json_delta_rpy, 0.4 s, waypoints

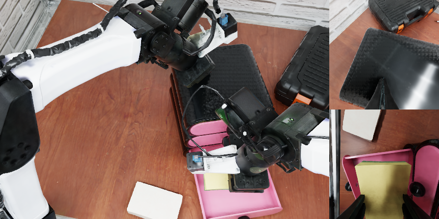R 185 -73 110, 10 18 -98, 96 23 14, 57. L 368 16 201, 37 -50 -79, -80 -60 0, 0. Camera -101 24 766, 53 9 -84, 18 -98 1

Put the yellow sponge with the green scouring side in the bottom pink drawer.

{"right": {"position": {"x": 6.7, "y": -20.8, "z": -33.2}, "rotation": {"roll": 0.7, "pitch": -2.0, "yaw": 6.6}, "grip": 0.19}, "left": {"position": {"x": -2.7, "y": 2.0, "z": -10.7}, "rotation": {"roll": 1.5, "pitch": 1.9, "yaw": 0.0}}}
